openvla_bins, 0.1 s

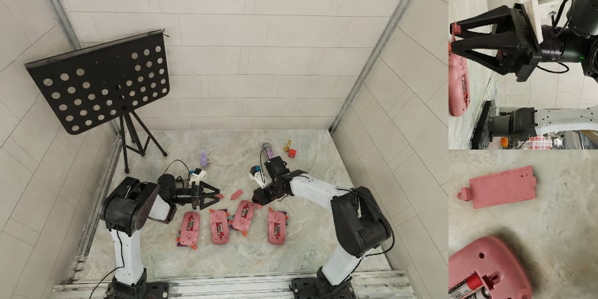R 134 200 930, -43 44 79, 79 -25 56, 23. L -30 170 844, 100 0 4, 3 -64 -77, 52. Camera 902, 3 -63 -78

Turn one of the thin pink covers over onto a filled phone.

122 130 124 120 114 157 39 128 128 128 128 128 128 153
